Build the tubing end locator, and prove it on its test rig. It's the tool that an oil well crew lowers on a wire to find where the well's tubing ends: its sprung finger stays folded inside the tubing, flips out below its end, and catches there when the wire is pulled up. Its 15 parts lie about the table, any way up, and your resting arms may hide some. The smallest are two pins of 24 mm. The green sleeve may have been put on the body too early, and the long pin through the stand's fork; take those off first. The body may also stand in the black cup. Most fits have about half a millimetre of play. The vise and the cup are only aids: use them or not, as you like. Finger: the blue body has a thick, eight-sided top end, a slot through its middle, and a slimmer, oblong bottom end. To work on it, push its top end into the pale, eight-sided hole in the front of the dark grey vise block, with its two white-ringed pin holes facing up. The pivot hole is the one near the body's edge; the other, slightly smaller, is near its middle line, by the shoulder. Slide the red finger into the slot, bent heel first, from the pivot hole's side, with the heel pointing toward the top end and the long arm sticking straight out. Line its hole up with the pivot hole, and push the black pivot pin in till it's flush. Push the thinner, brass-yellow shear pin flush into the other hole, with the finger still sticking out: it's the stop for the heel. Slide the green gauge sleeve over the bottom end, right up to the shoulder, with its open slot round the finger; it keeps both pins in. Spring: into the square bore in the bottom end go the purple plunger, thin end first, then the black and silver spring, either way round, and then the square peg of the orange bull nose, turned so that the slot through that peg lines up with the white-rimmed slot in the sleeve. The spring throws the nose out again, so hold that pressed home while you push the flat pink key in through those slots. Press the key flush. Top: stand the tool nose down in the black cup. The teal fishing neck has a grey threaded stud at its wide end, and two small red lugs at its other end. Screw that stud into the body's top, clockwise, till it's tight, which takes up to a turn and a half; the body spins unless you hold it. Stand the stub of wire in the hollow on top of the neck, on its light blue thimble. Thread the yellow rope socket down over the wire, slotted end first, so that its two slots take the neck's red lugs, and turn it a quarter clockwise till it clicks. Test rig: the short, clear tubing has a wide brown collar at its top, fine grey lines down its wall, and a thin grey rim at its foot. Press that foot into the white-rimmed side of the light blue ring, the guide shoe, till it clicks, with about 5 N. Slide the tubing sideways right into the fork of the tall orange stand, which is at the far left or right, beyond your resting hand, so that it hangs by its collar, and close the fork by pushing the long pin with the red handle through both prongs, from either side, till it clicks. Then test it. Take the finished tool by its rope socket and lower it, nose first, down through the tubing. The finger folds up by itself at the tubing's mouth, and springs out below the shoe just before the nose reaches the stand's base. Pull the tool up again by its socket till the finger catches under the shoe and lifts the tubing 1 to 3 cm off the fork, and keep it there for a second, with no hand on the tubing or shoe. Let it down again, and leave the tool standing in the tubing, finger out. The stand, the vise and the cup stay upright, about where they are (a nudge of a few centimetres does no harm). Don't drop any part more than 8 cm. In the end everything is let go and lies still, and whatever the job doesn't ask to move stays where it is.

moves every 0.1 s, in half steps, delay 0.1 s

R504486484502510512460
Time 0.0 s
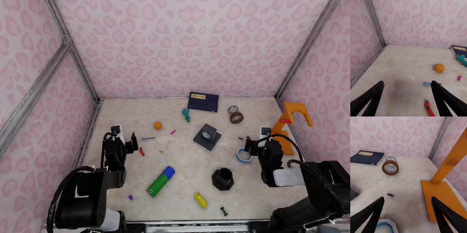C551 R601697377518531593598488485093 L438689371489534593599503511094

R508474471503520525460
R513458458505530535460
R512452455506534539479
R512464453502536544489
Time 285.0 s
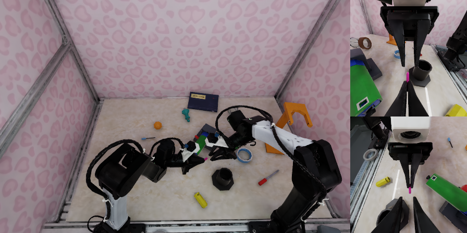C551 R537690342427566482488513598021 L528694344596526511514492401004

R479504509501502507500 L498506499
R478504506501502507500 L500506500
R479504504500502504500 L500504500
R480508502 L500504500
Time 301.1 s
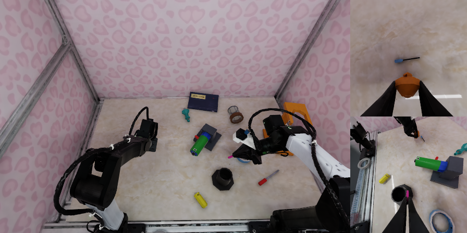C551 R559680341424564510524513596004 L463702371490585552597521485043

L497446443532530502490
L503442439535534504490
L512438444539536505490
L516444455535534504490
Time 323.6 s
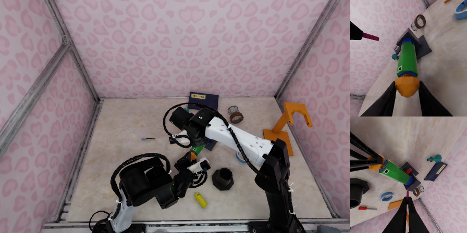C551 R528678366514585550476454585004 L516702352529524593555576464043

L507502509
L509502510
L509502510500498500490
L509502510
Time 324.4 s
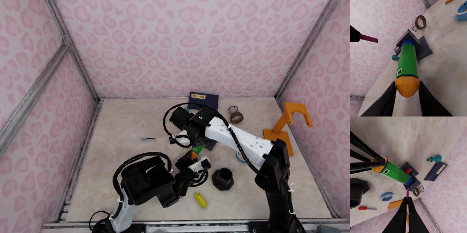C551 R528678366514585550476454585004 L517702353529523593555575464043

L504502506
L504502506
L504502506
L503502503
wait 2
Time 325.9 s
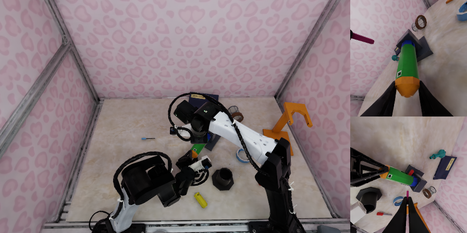C551 R527677364506591540506460591004 L518702354528523593555576465044

R494524487474546533497
R494522487474546533497
R494520487474546533497
R495520485473544534497
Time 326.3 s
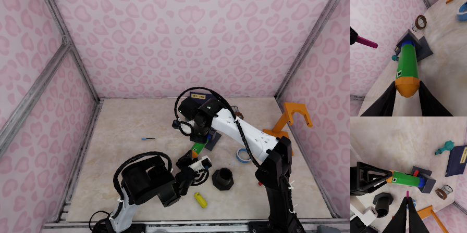C551 R527679363500595531531471591004 L518702354528523593555576465044

R492522482476544533497
R488522482478542534497
R480512481486530529497
R476502486495520524497
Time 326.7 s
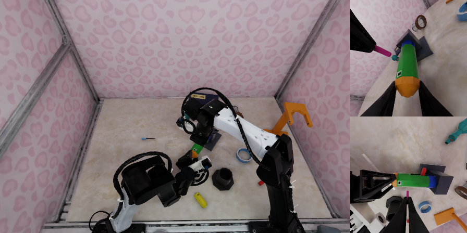C551 R527685361496598520550485586004 L518702354528523593555576465044

R475500488499512519497
R477500488499506513497
R480498490500504511497
R485498494499504508497
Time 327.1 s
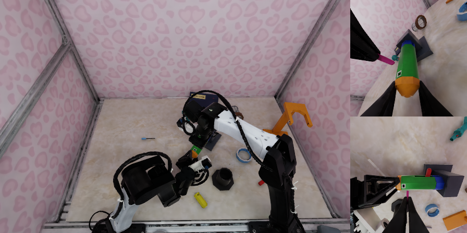C551 R525687359491598518557490582004 L518702354528523593555576465044

R489504495497504507497
R493508497496502505497
R493512497496502505497
R493512495496502505497
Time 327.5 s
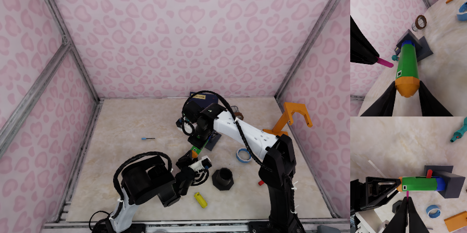C551 R524688359490598519558490581004 L518702354528523593555576465044

R493510495494502504497
R493508495496502505497
R493506495496502505497
R494506498496502505497
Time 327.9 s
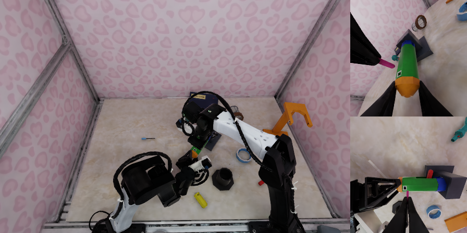C551 R524688359490598519558490581004 L518702354528523593555576465044

R495504496
R497504497
R499504497
hold
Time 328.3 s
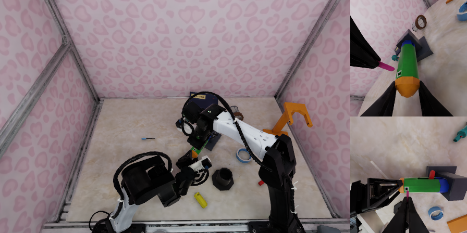C551 R523689358489598517558493581004 L518702354528523593555576465044

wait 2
R500502500
R499506497499498497497
R499508497
R497508497
R499512497
R499514497497498497497
R499512497
R496510498
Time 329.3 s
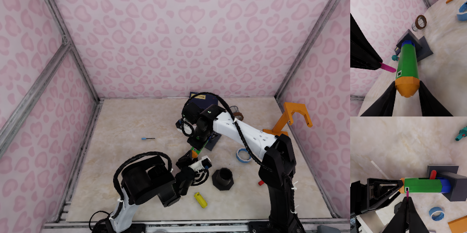C551 R523690358489598517558493581004 L518702354528523593555576465044

R496510498
R496510498
R496510498
R498508499
hold
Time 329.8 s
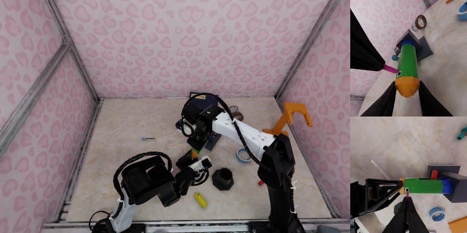C551 R523691358489598516558493581004 L518702354528523593555576465044

R498496499
R498494499
R498496499
hold
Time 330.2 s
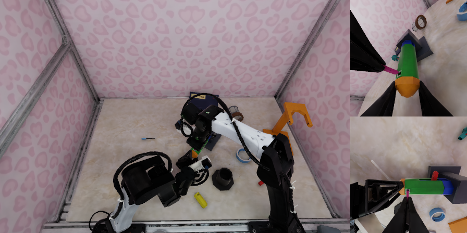C551 R523691358489598516558493581004 L518702354528523593555576465044

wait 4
R500502500
R500504500
R500508500499500497497
R500510500
R502510501
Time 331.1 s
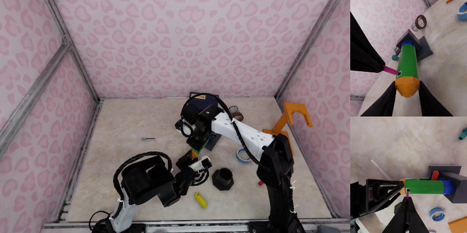C551 R523691358490598515558493581004 L518702354528523593555576465044

R502508501
R502508501
R502510501499500497497
R502510501
R502508501
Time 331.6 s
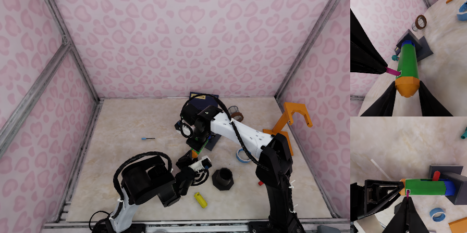C551 R523692358490598515558494581004 L518702354528523593555576465044

R502506501
R502504501
R502504501
R502504501
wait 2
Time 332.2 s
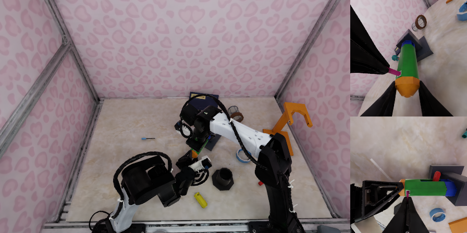C551 R523693358491599514558493581004 L518702354528523593555576465044

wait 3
R500504500
R500508500
R500512500
R500516500
R500520500
R500522500
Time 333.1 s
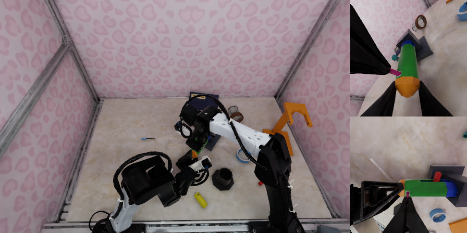C551 R523694358491599514558493581004 L518702354528523593555576465044

R500522500
R500524500
R500524500
R500526500
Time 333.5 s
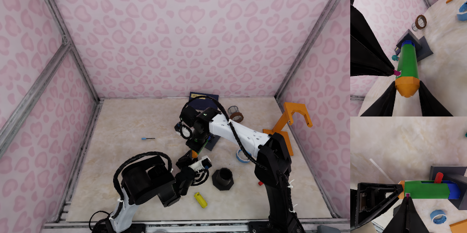C551 R523696358491599514558493581004 L518702354528523593555576465044

R500520500
R500516500
R500512500
R500512500
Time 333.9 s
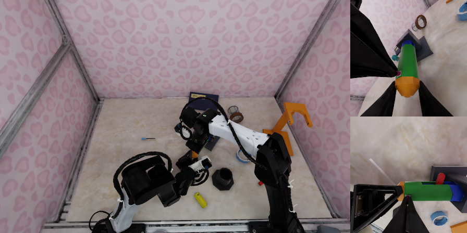C551 R523697358492599514558493581004 L518702354528523593555576465044

R500512500
R500510500
R500506500
hold
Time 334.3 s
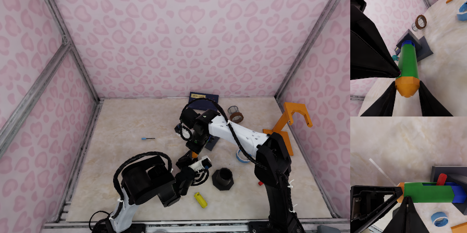C551 R523698358492599514558493581004 L518702354528523593555576465044

hold
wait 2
R500500500499500502514
R500500500499500502509
R498500499500500500506
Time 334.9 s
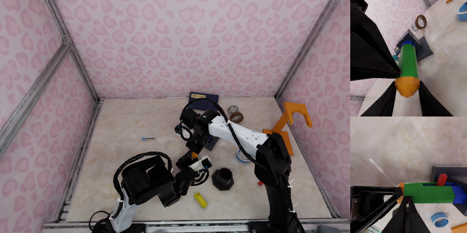C551 R523698358491599514558493581009 L518702354528523593555576465044

hold
hold
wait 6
L500502500498500499514
L500502500498500499512
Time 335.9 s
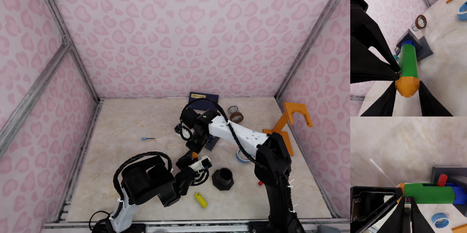C551 R523698358491599514558494581013 L518702354528523593555576465044

L500502500500500500511
L497496501
L496494500
L496492500
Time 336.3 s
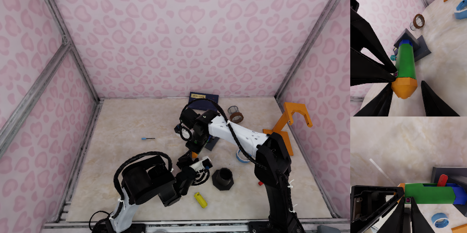C551 R522698358491599514557493582013 L519703354529525593554576463055

L496492500
L496492500
L496494500
L496494500
L496494498
L498496499
hold
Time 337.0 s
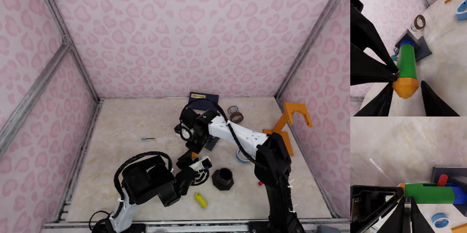C551 R522698358491599514557493582013 L518702354529524593555576464055

hold
hold
R503478499
R506454496
R512438498500502504500 L492496477
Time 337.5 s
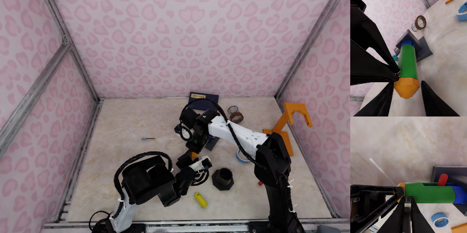C551 R523698357492599513557493582013 L518702354529523593555575464055

R514428503501502509500 L483492456
R530450510496506516500 L476486443
R542466515494508526500 L480470438
R561480520490510535500 L491450459500494494500
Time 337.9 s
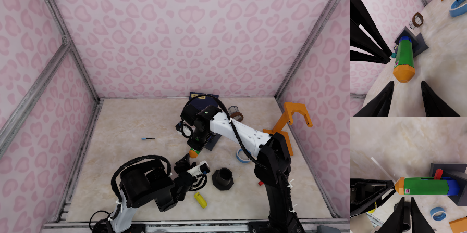C551 R525694358492599510559496581013 L515702347529525593553577463055

R568484519491510544500 L498440480497492497500
R542476519498506542500 L502450494496492498500
R533476520501504546500 L520464515489490506500
R535478521501504550500 L542476530481486514500
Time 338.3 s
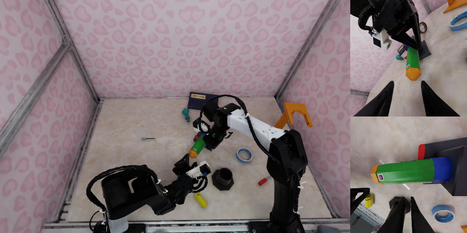C551 R540698360482598502568511573013 L515693344528522594558574466055

R529478514501502546500 L544482531479488515500
R537476521501504546500 L543496537476484516500
R534476527503502546500 L538522539471480523500
R528476520503500545500 L537532541471478525500
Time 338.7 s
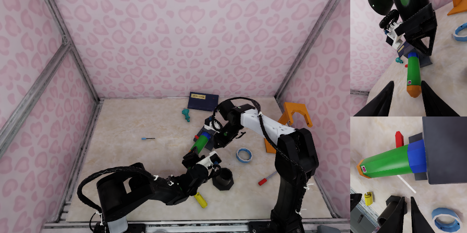C551 R549701362467594498570526566013 L525686350522528593559572464055

R530480532501502546487 L532544543469474528500
R534486544499504549487 L519552544466468531500
R521490539500502543500 L505546535471472529500
R513496553496502542500 L489540526473472530508
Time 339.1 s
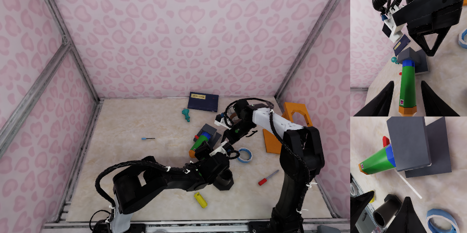C551 R557701367452588497569540560000 L536688357511540591558571461055

R504490569499502540500 L475536518475470531508
R497486576498502542500 L476530521477470530500
R492488563498504538500 L473524513483476526500
R489488547495504533500 L465520501488484523500
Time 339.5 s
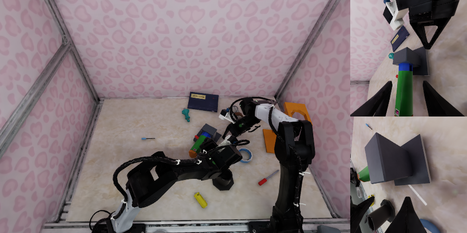C551 R559705377441581497566550557000 L539690362499549587558571461062

R480482537498502527500 L464516494492490520500
R478480532501500524500 L471510497496492516500
R481480527500500522500 L477504499497494512500
R480484513501500520500 L480502501498494510500
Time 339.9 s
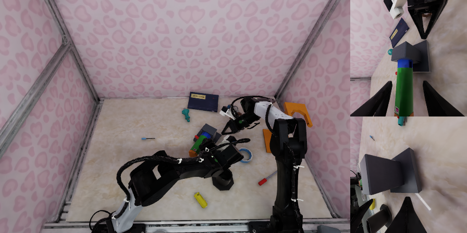C551 R560707386434575497563557553000 L537692362492553585556573460062

R480486507500500515500 L482502501498494510500
R478488500501500513500 L488500502499496508500
R476492501501500513500 L494502500
R474496500503500514500 L496502498
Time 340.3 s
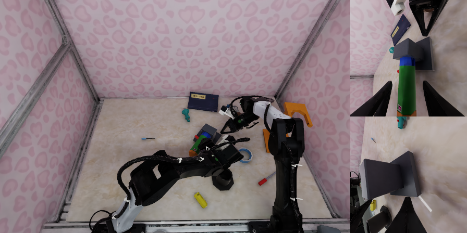C551 R559708387433574496562559552000 L536692362488553584554575461062

R476498501501500513500
R481496499501500513500
R482490501502500512500
R485488500502500512500
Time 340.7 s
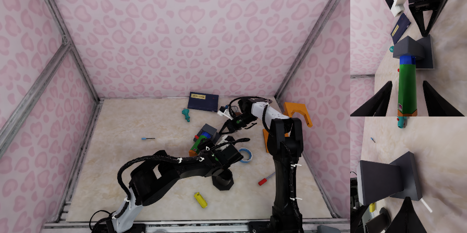C551 R557709387432574496561559552000 L535692362487553584553575461062

R485486500502500512500
R487488499502500512500
R487488499502500512500
R489488500502500512500
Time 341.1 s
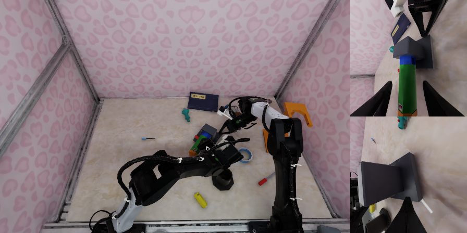C551 R556709387432573496561560552000 L535692362487553584553575461062

R491488501501500507500
R495490502
R497492501
R500494500
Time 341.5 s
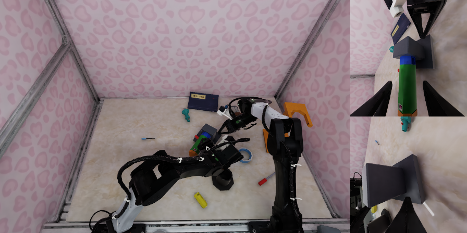C551 R555708387429570496559562552000 L535692362487553584553575461062

R500494500
R500496500
R500496500
R502496501
R502496501
R502496501
R502496501
R502496501
R502496501
R502496501 L493514517
R502496501 L491524529
R502496501 L485532537502502501500
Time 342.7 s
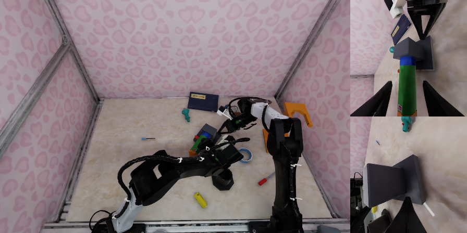C551 R555708387429570496558562552000 L535692363488552584554575462062

L488530525
L490530515497506503500
L494532510494506504500
L492534510494506504500
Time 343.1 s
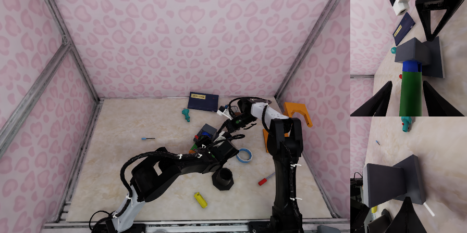C551 R555708387429570496558562552000 L534694368487550586555575464062

L487538510494506504500
L488536508494506504500
L489534506494506504500
L491532505494506504500
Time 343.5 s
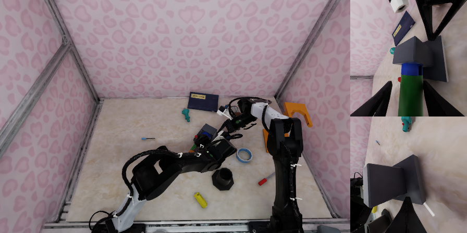C551 R555708387429570496558562552000 L533696371487550586555575464062

L490534504494506504500
L491530501494504504500
L491528496494504504500
L494524493494504504500
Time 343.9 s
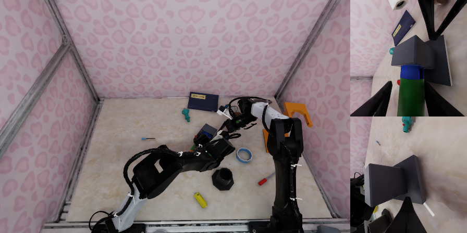C551 R555708387429570497558562553000 L532697372487550586555575464062

L494522493494506504500
L494522493494504504500
L492522493492504503500
L494518493494504504500
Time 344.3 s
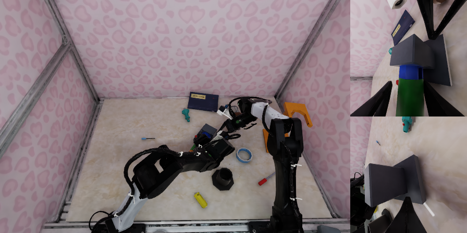C551 R555708387429570497558562552000 L532698372488550586555575464062

L495514496495504502500
L497506497
hold
L502496501
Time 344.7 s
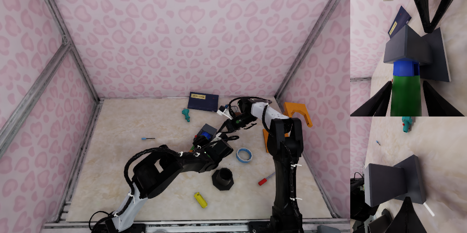C551 R555708387429570497558562552000 L531701371488552584553575461062

L502494501
L500494500
L500494500
L500494500
L500494500
L500494500
L500494500
L500494500
L500494500502498501460
L500494500502498501460
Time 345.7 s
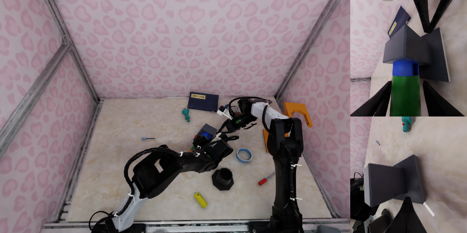C551 R555708387429570497559562552000 L531701372488552585553575461053

L502496501500500500460
L502498501500500500460
L503498499500500500460
hold
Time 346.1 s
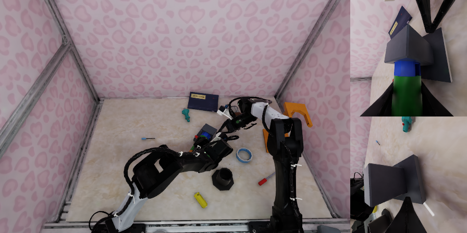C551 R555708387429570497559562552000 L531701372488552585553576461044

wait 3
R500508500
R500514500
R502522501
R502528501
R503536499
R502542494
R503546493
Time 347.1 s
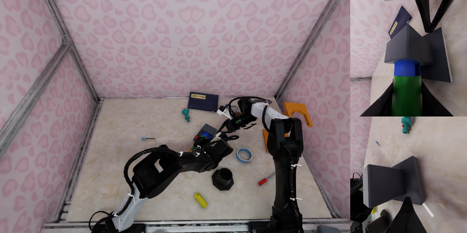C551 R555708388429570498558561553000 L531701372488552585553576461044

R506546491495500496500
R505544493495498496500
R504546491493498495500
R505550489491498494500
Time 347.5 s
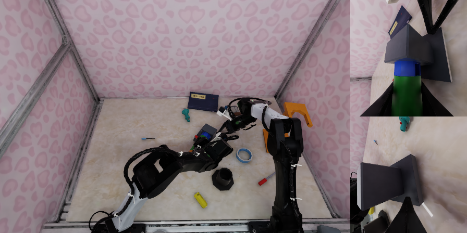C551 R555710388430571498559560554000 L531701372488552584553575461044

R505552489491498494500
R505550489491498496500
R503548488493498497500
R503546488492500499500
